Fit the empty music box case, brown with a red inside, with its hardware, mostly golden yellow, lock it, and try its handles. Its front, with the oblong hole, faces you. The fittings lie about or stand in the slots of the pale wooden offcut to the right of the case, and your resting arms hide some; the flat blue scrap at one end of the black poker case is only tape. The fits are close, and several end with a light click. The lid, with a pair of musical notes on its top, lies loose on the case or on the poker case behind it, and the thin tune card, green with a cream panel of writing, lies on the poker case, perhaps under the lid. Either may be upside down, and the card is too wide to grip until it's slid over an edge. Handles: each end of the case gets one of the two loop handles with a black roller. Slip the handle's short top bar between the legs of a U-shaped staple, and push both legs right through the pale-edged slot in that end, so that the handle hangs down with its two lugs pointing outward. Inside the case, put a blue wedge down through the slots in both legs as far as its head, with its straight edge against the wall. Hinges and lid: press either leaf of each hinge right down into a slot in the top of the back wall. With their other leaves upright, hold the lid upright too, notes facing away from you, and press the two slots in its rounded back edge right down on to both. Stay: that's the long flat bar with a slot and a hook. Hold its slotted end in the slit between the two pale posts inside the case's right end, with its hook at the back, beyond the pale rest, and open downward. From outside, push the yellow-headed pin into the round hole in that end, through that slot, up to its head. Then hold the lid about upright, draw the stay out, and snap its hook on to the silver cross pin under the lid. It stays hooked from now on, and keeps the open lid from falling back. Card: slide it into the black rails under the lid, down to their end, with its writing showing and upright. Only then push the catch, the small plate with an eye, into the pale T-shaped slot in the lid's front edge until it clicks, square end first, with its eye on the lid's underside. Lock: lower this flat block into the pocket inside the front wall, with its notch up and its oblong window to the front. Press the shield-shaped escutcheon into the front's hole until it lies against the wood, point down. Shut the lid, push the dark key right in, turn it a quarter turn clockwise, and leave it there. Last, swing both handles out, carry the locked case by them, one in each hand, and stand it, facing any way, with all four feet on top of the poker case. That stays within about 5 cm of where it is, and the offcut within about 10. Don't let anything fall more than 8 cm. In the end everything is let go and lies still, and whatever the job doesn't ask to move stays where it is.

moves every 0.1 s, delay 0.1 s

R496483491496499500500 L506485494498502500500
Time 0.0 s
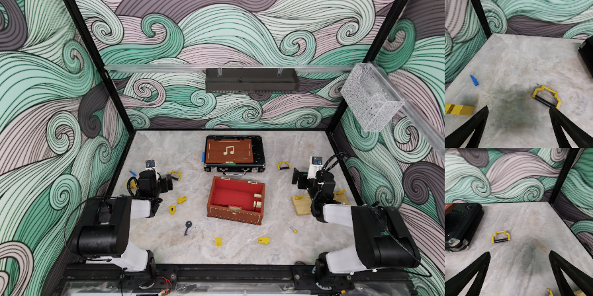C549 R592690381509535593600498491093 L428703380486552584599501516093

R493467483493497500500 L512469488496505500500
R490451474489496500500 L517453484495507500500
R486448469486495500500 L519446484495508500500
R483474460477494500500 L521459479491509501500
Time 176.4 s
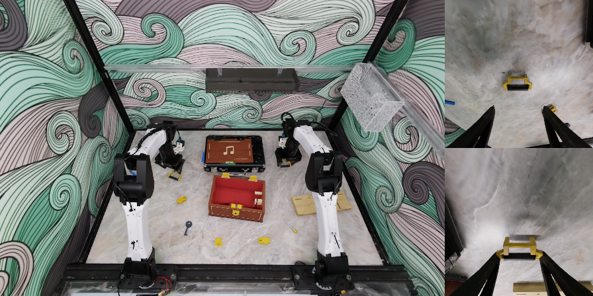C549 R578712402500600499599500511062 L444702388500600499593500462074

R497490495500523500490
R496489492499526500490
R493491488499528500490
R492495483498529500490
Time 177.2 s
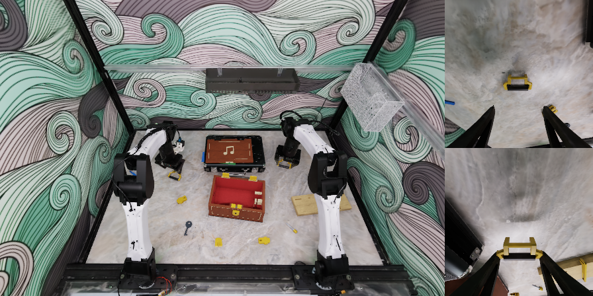C549 R574705396500600499594499465062 L444702388500600499593500462074

R488504482500531500490
R487504481500531500490
R487505481500530501490
R487506481500530501490
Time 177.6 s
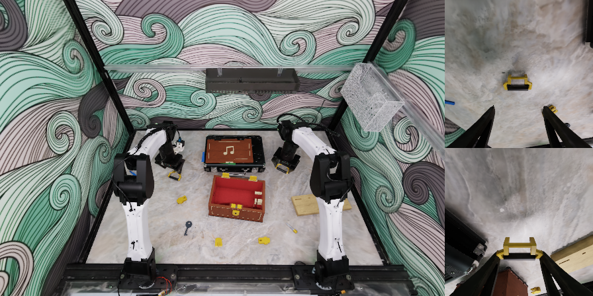C549 R571704390500600498580499441062 L444702388500600499593500462074

R487508481500531500490
R487509481500531500490
R488510482500531500490
R489511482500531500490
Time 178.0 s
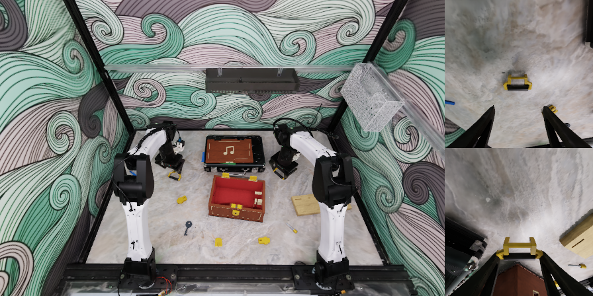C549 R566704383500600498561499421062 L444702388500600499593500462074

R490512484500531500490
R490512484500531500490
R491514485500531500490
R492515486500531500490
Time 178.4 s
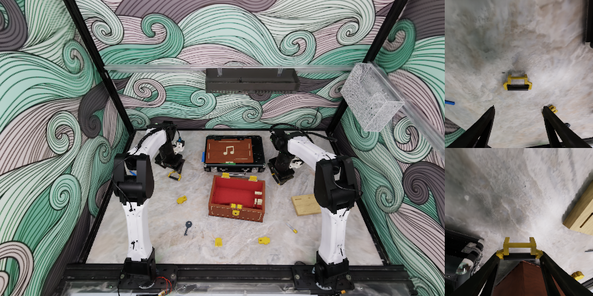C549 R563706378499600499537499407062 L444702388500600499593500462074

R494516488499531500490
R495516491499531500490
R497519493499528499490
R498520494499524499490
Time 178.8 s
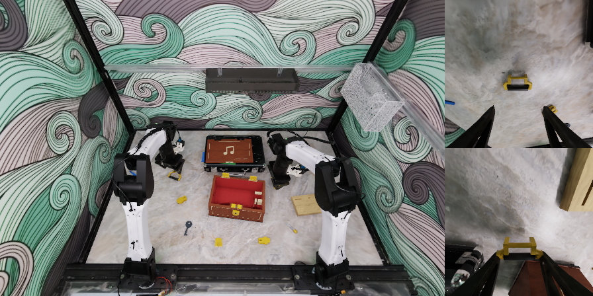C549 R561709375499600500509500400062 L444702388500600499593500462074

R499519494499519499490
R501518496499513499490
R501518496498508499490
R502518496498505499490
